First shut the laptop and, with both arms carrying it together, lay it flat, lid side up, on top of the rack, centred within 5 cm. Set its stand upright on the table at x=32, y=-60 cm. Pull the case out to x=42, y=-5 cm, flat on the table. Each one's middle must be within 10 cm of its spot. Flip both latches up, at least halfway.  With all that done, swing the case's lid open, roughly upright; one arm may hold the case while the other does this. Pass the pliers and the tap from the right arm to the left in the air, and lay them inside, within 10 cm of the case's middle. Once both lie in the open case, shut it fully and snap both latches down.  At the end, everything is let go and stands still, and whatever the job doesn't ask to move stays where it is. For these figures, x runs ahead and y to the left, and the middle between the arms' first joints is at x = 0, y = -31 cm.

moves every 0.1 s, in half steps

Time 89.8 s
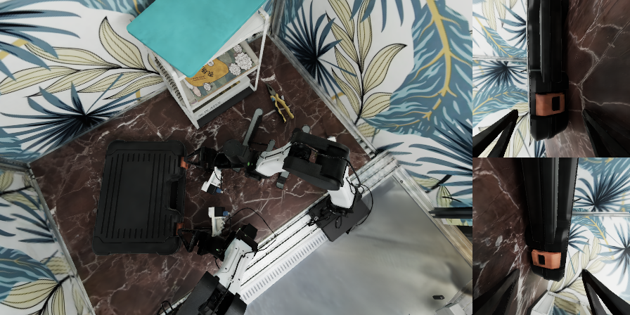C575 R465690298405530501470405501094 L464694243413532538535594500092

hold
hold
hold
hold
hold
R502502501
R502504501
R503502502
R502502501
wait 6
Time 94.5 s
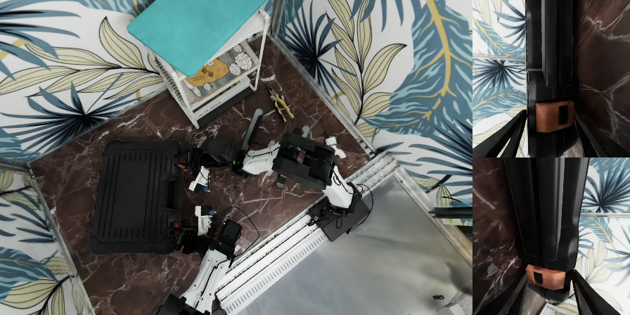C575 R454691299406534500466406501064 L454694244415536538539592501067

R532500500501500448500 L530502498498500441500
R539514500502500439500 L534514499499500434500
R544526498501500433500 L539524500499500427500
R546532500501500431500 L540528501499502422500
R550534500502500429500 L542530502499502420507
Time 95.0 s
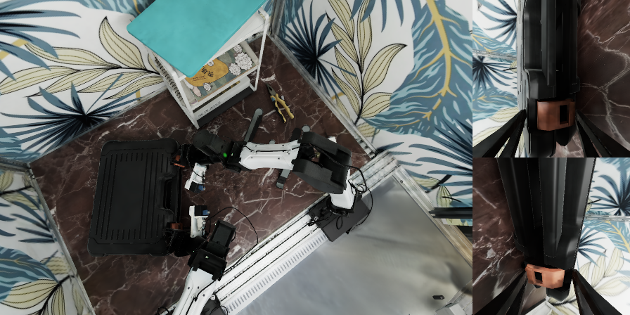C575 R453686299416555499445416499066 L455688244426555538561579503069

R555534501503502427507 L545530501498502417500
R560534500502502425500 L547532502498504417507
R558536500502502436500 L544532503497504428500
R552536501500502450500 L543532505496504442500
R543534500501500467514 L541524503496506459514
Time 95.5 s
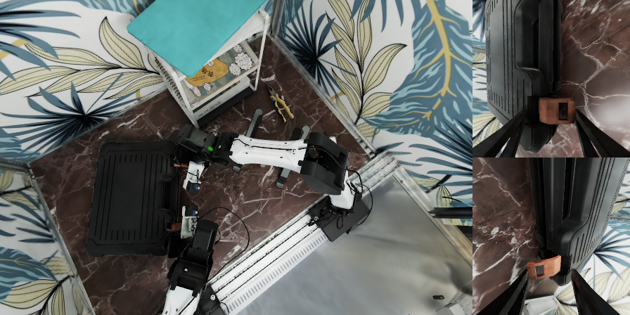C575 R456686299436577501423436500066 L458691242448577536584555503071

R537528498501498477512 L535514505499508473507
R543518497501498481506 L538494508503506481500
R555512493499498480500 L540478508507506486495
R564504495498498484500 L546470507508504491500
R569496494498498489500 L548464511511504495500
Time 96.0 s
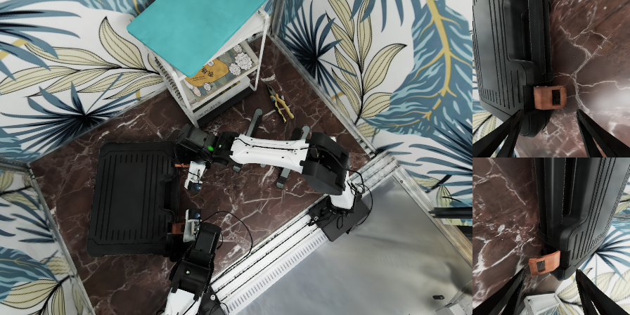C575 R459686299438578502422438499075 L462690239452581534586551499075

R568492495498498506508 L543472519509502511508
R555490496498498521508 L536482522508500527508
R549494499498496532511 L532490524508498539511
R533490501497496541507 L527492525510498543507
R523488498498496547508 L519490525513496545508
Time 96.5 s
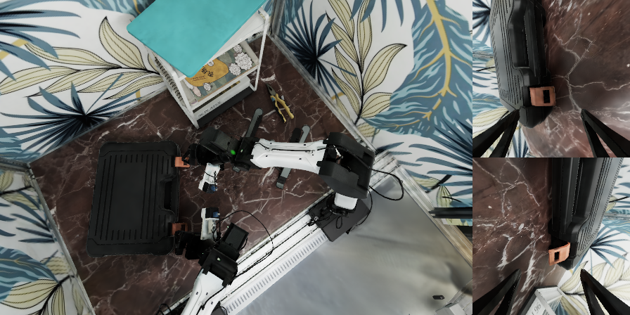C575 R468686299427568502432427499090 L468690241436569534572569495089

R514486497497496551505 L516492523515496546505
R505488496497496551500 L509498518514498543500
R499488497498496547500 L506500513514498541500
R498492499498498539500 L502498511513498531500
R501510498496498531500 L502500511511500527500
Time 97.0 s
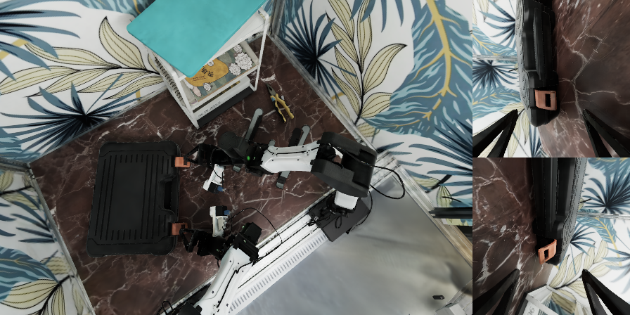C575 R468683299411545502455411498093 L469691242420548535550586497093

R507530497493498524500 L503502509509500526500
R511536498494498523500 L503508507508500527500
R514532497493498517500 L506508506505500521500
R516524498494498508500 L505502503507500512500
R516518498 L506496502505500503500
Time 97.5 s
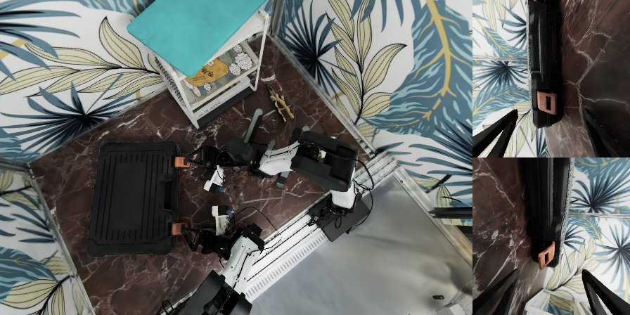C575 R466685299404528501472404498093 L467692243413533536535594500093

R516520498 L506498502
R518530498494500491500 L507502500
R521538497493500488500 L507504500
R521540497493500488500 L507504500
R518538498493500488500 L504504498
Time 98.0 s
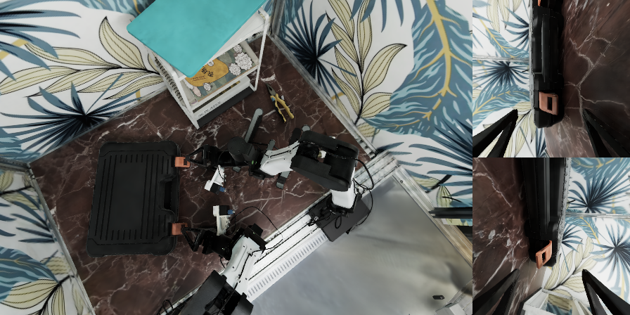C575 R467685299404527501473404499093 L468692244413532538535594501093

R513528499496500492500 L501504498
R507518497497500493500 L499504497
R505514496 L499504497
R503508499 L499504497
R501506498 L499504497
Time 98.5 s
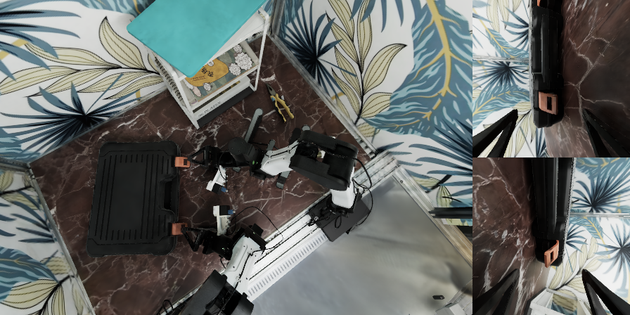C575 R468688299404529500471404500094 L468692244413532537535594501093

hold
hold
hold
hold
R509470501498502499500 L483496501500498500500
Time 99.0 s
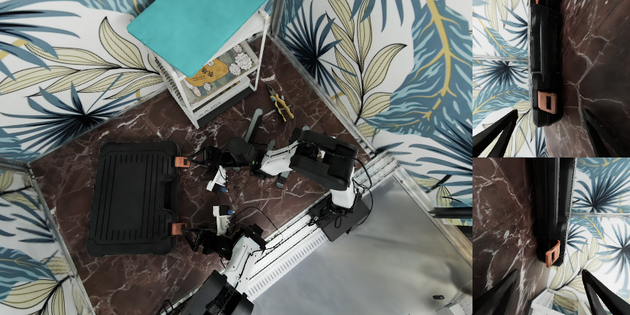C575 R469688299405530500470405500094 L468692244413533537535594500093

R518442502497504501500 L464490500500496500500
R522424503497504501500 L457488500
R527394513494512506495 L448484502506496499500
R535392519488518504495 L447482508507500500500
R535424516488518499500 L459484511507502500500
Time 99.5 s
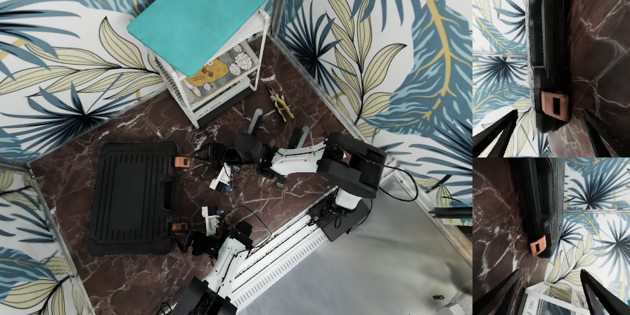C575 R474676299405531502469405506089 L459692241411534531536593499093

R540440520482524498500 L472470513509504501500
R547448524477530494500 L486456517509506501500
R558452529473536494500 L496438514508506503500
R560442533472540495500 L503424509507506504500
R560448533472540498495 L500416507506504506500
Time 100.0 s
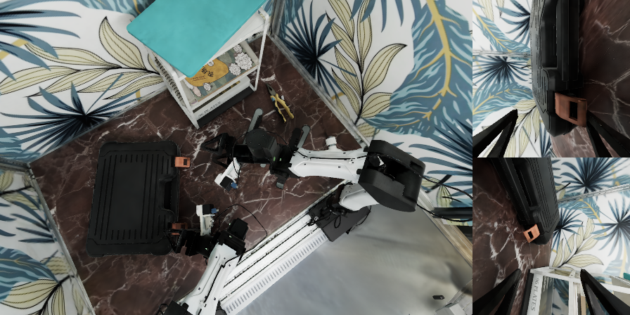C575 R482666302407535513469408524088 L457685243412536532538592500093

R563462532469542496495 L494408506504504508500
R565474532469542496500 L484396502507502507500
R568476531469542499500 L478392500504502508500
R565480532471542500500 L473384501504504508500
R561482531473540501500 L467378502503504509500
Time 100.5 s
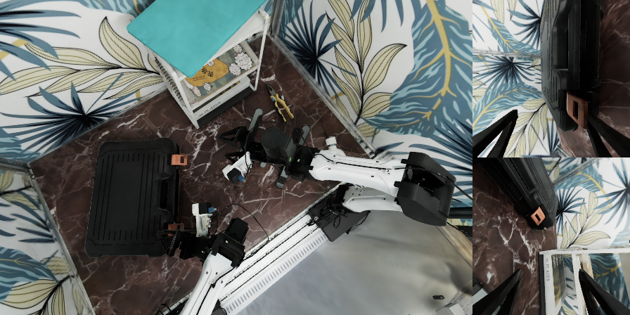C575 R494663307413541527475415547085 L456671243413538532540592501093

R547484527480532501500 L469394503503504509500
R547488527480532501500 L463394502501504513500
R547488527480532501500 L457394503503504514500
R544486525482530502500 L456396502506504513500
R544484527483530503500 L451390501506504513500
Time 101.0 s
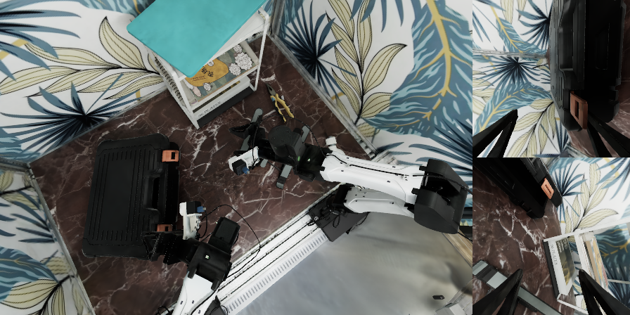C575 R502663311419547536483423561085 L451657243414540532542591500093

R549488528482530502500 L448388502504504515500
R545490526484528502500 L450396503506504516500
R545492526483528501494 L443396503507502514500
R544494527482530502494 L438396502509502516500
R543494526483528501500 L442400504510500514500
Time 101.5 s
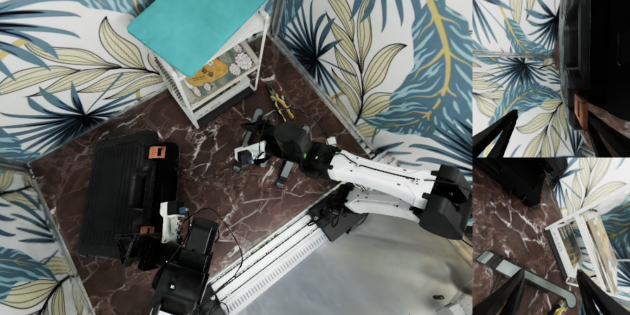C575 R509664316426553541491431571079 L443645242414540533541591496093

R542490528483528503500 L438398502510500514500
R542488528483528503500 L436396505511502512500
R537482527486528503500 L437400504514500512500
R536482529486528503500 L433398503517500511500
R535478531485528504500 L429396505519500511500
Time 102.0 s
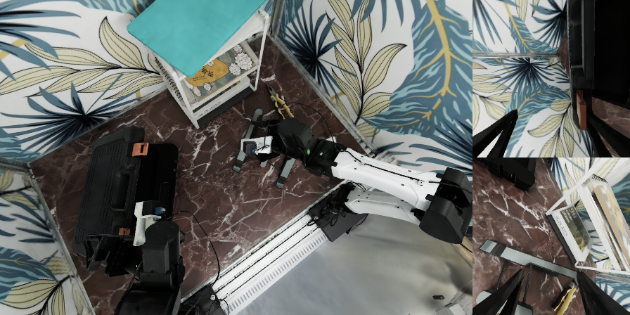C575 R518670320436562545501442582079 L431635241414540532540591491093

R531472533488526507500 L432400505519498511500
R530470534488528507500 L427398504522498510500
R528470533488528507500 L425396505524500511500
R525470531489526505500 L427400504525500512500
R527474532489526505500 L423402504524500514500
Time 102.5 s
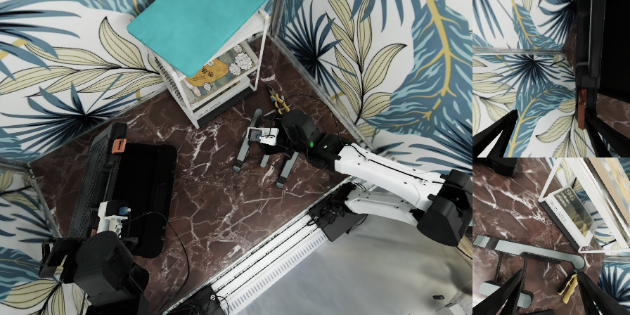C575 R524671325443568547513451586079 L418627240414542531541591491093

R528480533486528503500 L419406506524502514500
R528484531488526504500 L422408505524500514500
R527486532486528503495 L418412508523500516500
R528488531484528502495 L415414508522502517500
R523486530487526501500 L420416509522502517500
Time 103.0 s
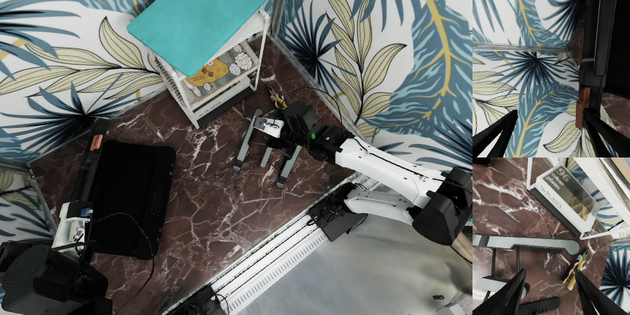C575 R530673330453575547528462588074 L402622239415543530543590492093

R525488534486528503500 L415418508524502518500
R527492535484532502500 L412418509524502518500
R520490531489526502500 L428424510523502520500
R521490533487528501500 L427426511522502522500
R524492536484530502500 L426430510520504521500
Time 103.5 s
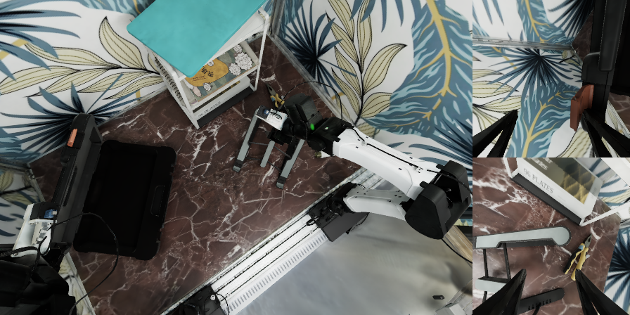C575 R536676335461581544542473587074 L390619239416544531544589493093

R529496546481536499500 L414430510522502522500
R529502546479538498500 L411434508522502522500
R529504543479538498500 L420438509519504522500
R530506542478538500500 L427446511518504519500
R532504543478538500500 L454448515517506518500
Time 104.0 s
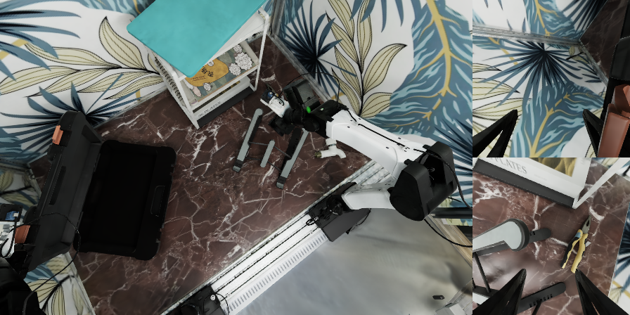C575 R542681343473588538561485578074 L374619237414543529543590495093

R530504544478538500500 L476440515518508519500
R529504543478538500500 L493438517518508519500
R528506541477538499500 L501438517518506519500
R526504537478536500500 L518434517518506519500
R523502530481532499500 L530430516518504519500
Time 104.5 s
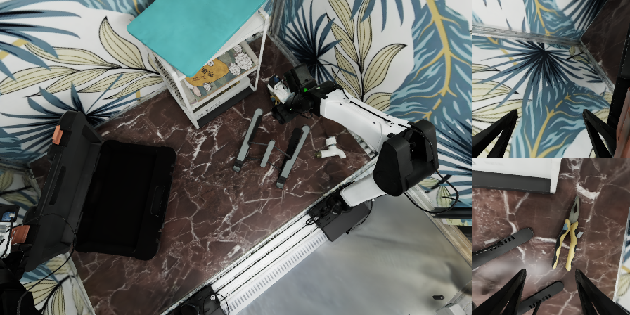C575 R548686351483594529578495563074 L374619237415543529543590494093

R520500523483526501500 L539430514518504519500
R513494513490516501500 L534434513519504518500
R508492513492514502500 L531440511520504516500
R507490512493512500500 L525448512519502515500
R505490518494512501500 L525450512518502512500
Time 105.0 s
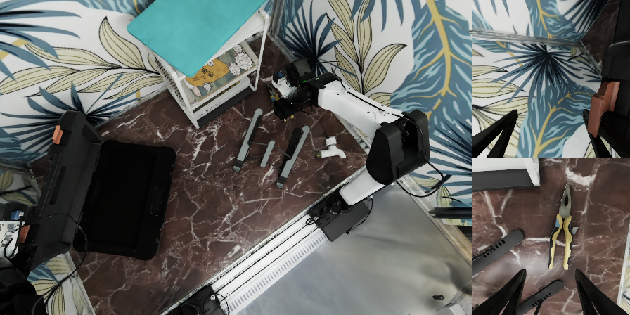C575 R551688354486596523584499554074 L379616238413541529541591494093

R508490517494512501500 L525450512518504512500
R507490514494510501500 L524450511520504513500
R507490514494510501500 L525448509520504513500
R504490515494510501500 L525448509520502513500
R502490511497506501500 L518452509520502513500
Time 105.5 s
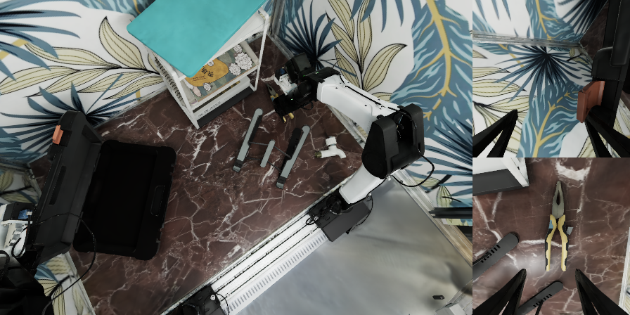C575 R552689356488597520588501548074 L383615238414541530540591493093

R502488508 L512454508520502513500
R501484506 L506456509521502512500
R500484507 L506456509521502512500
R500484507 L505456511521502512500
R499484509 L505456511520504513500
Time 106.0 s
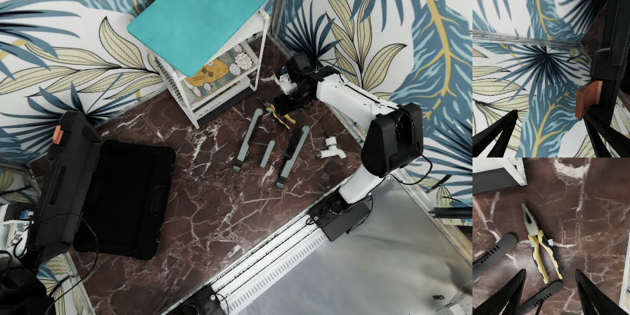C575 R552689356488598519588501547074 L384614238413540530540591494093

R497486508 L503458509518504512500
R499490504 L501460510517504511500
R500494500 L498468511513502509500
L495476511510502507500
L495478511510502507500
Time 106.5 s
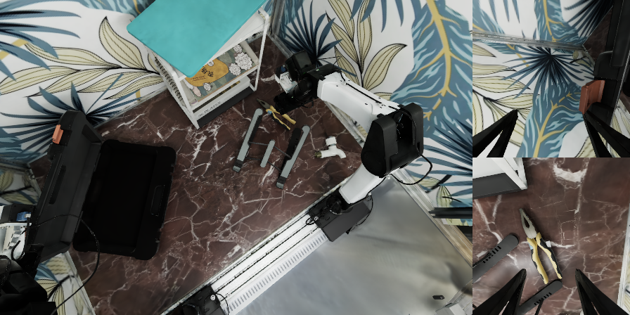C575 R552688356488597519588501547074 L385611238412536532538593498093

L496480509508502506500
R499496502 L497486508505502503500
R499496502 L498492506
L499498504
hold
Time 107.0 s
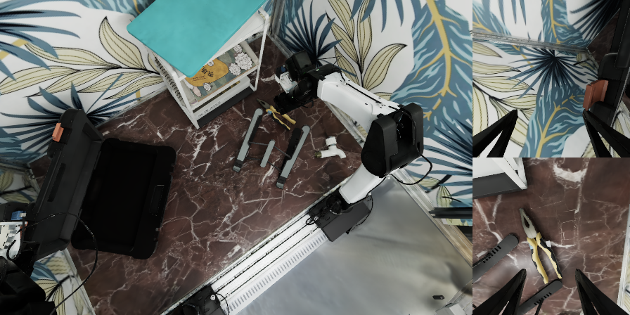C575 R552688356488597519588501547074 L384609239412533533535593501093

hold
L527506496
L554514491
L565528515
L560544533
L522552514491488496500
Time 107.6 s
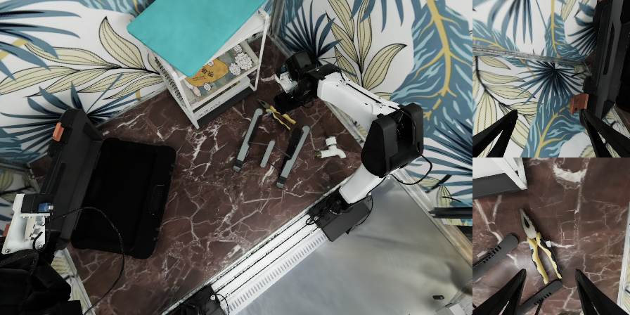C575 R552688356488597519588501547074 L396607248415529544534594504093

L501566517484482494500
L493570524483480496500
L494568534482480498500
L498568542482482498500
L495566540484480499500
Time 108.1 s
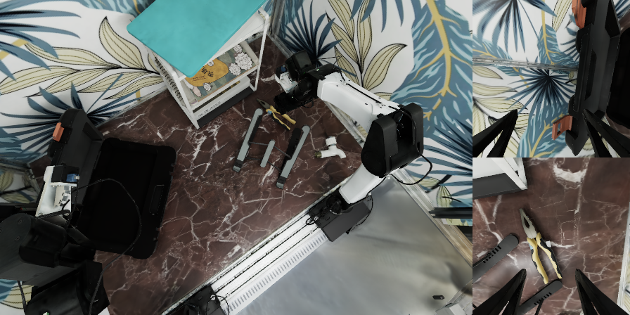C575 R552688356488597519588501547074 L398615261415531543536593503093

L494556534486480500500
L492548538487482501500
L487538542489482502500
L484526520491482503500
L467518502488482504500
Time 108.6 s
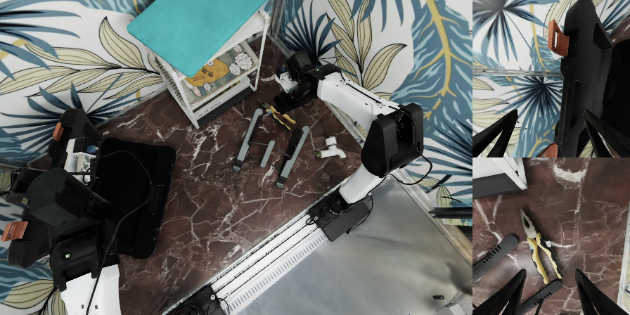C575 R552688356488597519588501547074 L400622275416532543537593503093

L452508485488482504500
L440498482488484504500
L434500480486486503500
L449514475482488502500
L455518477480490501500
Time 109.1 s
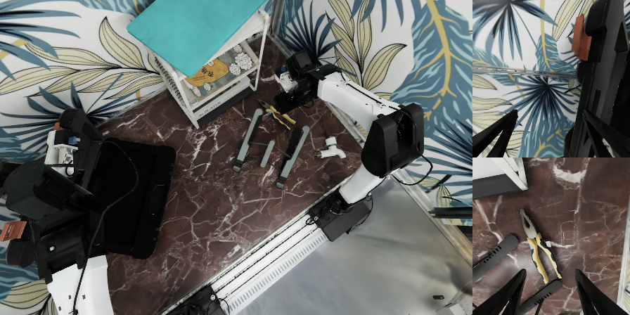C575 R552688356488597519588501547074 L392618277414529541535593508093

L455524477478490500500
L452522478478490500500
L462526477478490497500
L470530477478492497500
L472530477478492497500
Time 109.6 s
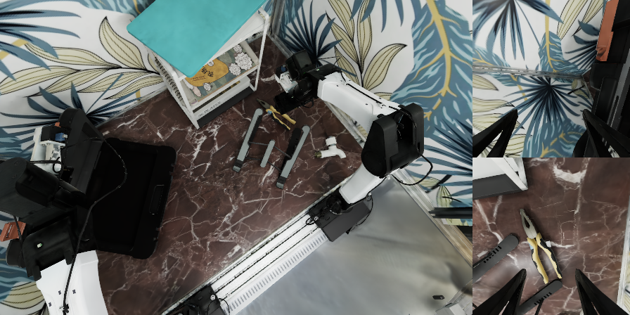C575 R552688356488597519588501547074 L387616278413528541534594509093

L469532474478492497500
L465534474476490496500
L466532475476490496500
L470534473476490496500
L478538471476490496500
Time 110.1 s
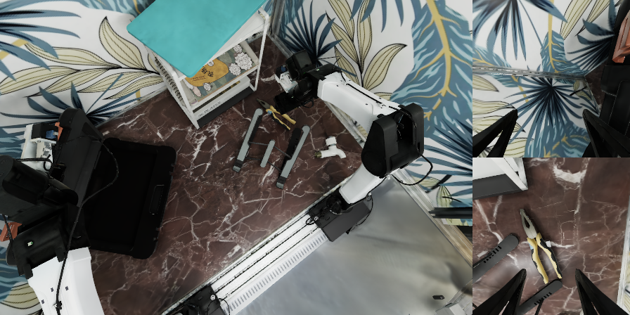C575 R552688356488597519588501547074 L384615279413527541534594509093

L482540469476490496500
L484540470476490496500
L484540470476490496500
L484540470476490496500
L486538474476492496500
L490534479481494497500
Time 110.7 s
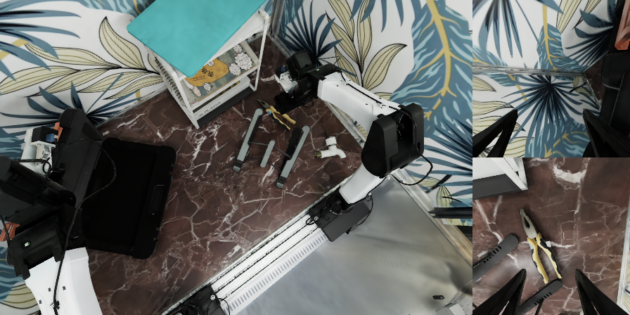C575 R552688356488597519588501547074 L382617277413530538534594504093

L496524485488496497500
L498522489491496496500
L498520489491496496500
L498520489492496497500
L498520492492498497500
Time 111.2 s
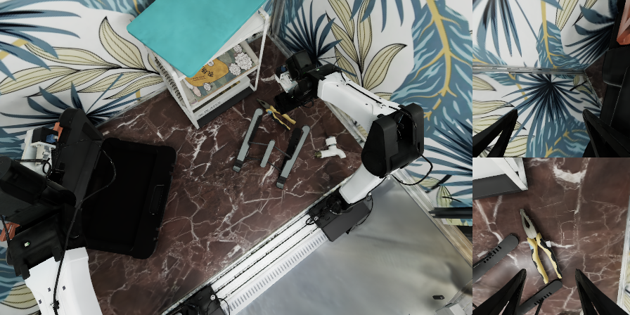C575 R552688356488597519588501547074 L382617276412530537534594503093

L500520493492498497500
L500520493493498496500
L499520494493498496500
L499520494493500496500
L501520496493500496500
L517502490494500498500
L533482483494500498500
L562484479494502506500
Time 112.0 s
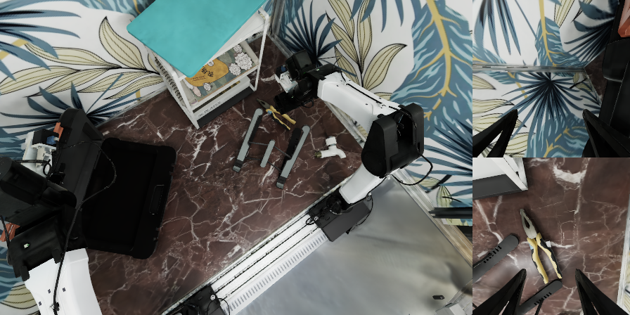C575 R552688356488597519588501547074 L383618274412532534534594501093

L585482477498504513500
L577478486503506514500
L573474491509506523500
L569466494514506529500
L561476495518508534494
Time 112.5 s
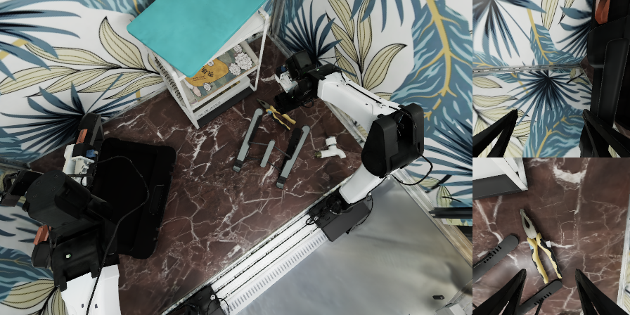C575 R552688356488597519588501547074 L398623270411528535527596492092

L542482502519510537494
L518482512524508540488
L506482516527510542488
L505476521529512543488
L502472518529512546488
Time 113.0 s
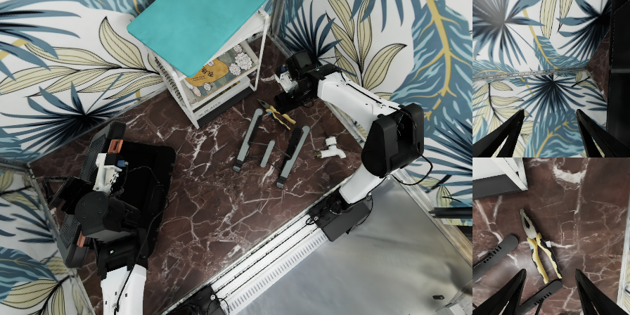C575 R552688356488597519588501547074 L402630271410510542507599492072

L498486513523510544488
L497504515518512541488
L496518514514512541488
L498520513514512541488
L501488503519508537488
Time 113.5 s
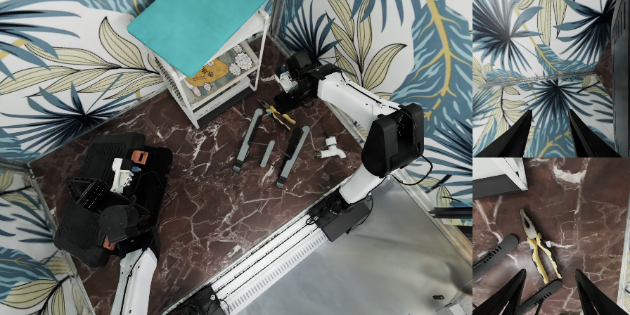C575 R552688356488597519588501547074 L400644274412496547489599488049

L506452499528508533490
L515414503536510529494
L516410506536510522500
L499420504529510517500
L484426509527510513500
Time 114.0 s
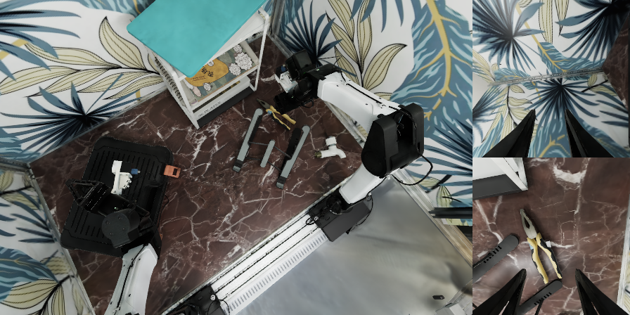C575 R552688356488597519588501547074 L398643273413487547481598491041

L473424511525510512500
L471422519525510512500
L474426524524512511500
L476432525522512510500
L490440522520514509500
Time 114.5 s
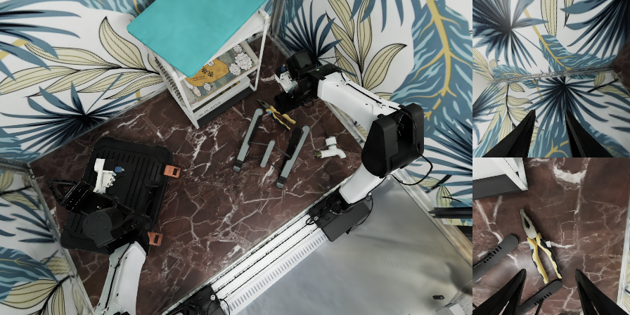C575 R552688356488597519588501547074 L390639273412485546479597492041

L504442519520514509500
L512444518520512509494
L515444517523512508494
L514442514523510508488
L514440514523510508488
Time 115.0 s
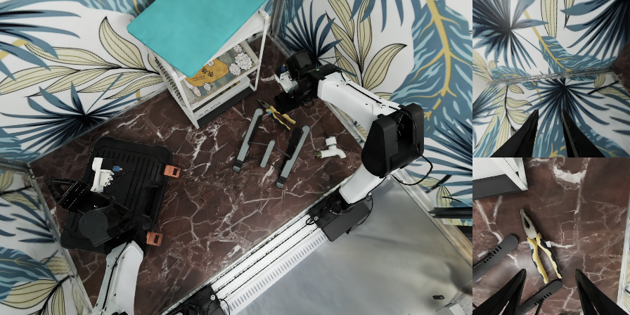C575 R552688356488597520588501547074 L389638274413485547479598493029

L512444511520508509488
L509456504518506509488
L508468498513504506488
L507478497509502504490
L504488498505500503492
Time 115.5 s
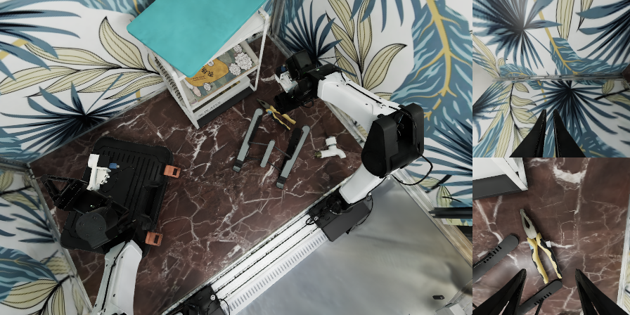C575 R552688356488597520588501547074 L390633276415478548476597502007

L504492498502500501494
L503496499500500500496
hold
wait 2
L486496500497500493504
L472494503496500488500
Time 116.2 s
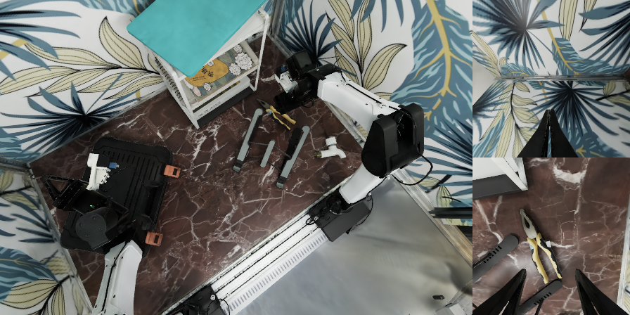C575 R552688356488597520588501547074 L390631276415478549476597503000

L474496502498500489500
L472502503496500488500
L469514503494500484500
L468514505492500483500
L474512502494500487500
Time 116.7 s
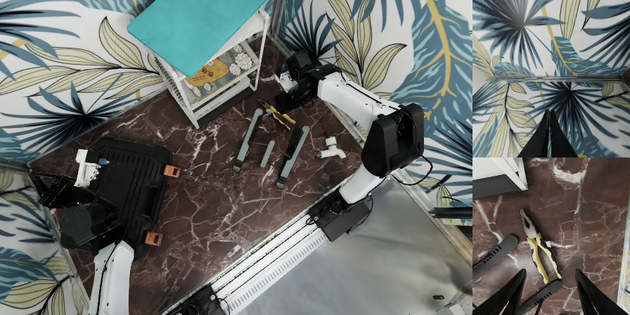C575 R552688356488597520588501547074 L385629277414483549483598503000

L478514500493500488500
L478514500493500488500
L476510500495500489500
L474506499496498488500
L476508500495500489500
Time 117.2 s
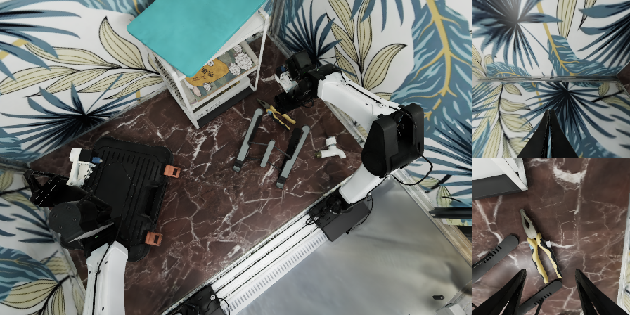C575 R552688356488597520588501547074 L382629278414489549488599502000

L481510499496500492500
L487514498496500495500
L492514497
L492512497
L492512497
L492512497
